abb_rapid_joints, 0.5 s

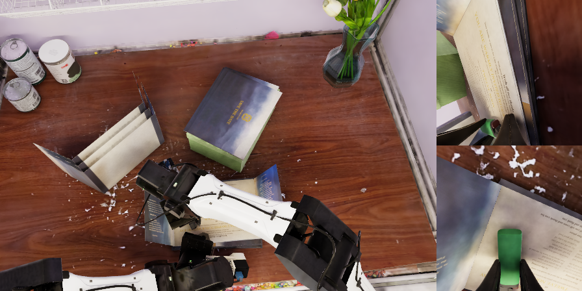R joints 59 127 100 -55 4 31, 241 83 32, 12 8 -99, 47 -88 -1, 23. L joints -74 91 31 -1 -39 41, 181 45 21, 69 -19 -69, -67 17 -72, 0. Camera 9 -6 874, 43 2 -90, 1 -100 -2
T_ROB_R: MoveAbsJ [59.4,127.3,99.9,-55.2,3.9,31.1], vmax, fine, tool0;
T_ROB_R: g_MoveTo 23.2;
T_ROB_L: MoveAbsJ [-73.6,91.4,31.0,-1.1,-39.2,40.8], vmax, fine, tool0;
T_ROB_L: g_MoveTo 0.0;

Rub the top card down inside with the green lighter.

T_ROB_R: MoveAbsJ [55.7,121.1,88.0,-53.9,6.3,27.0], vmax, fine, tool0;
T_ROB_R: g_MoveTo 0.0;
T_ROB_L: MoveAbsJ [-73.9,92.0,29.7,-5.5,-36.2,40.8], vmax, fine, tool0;
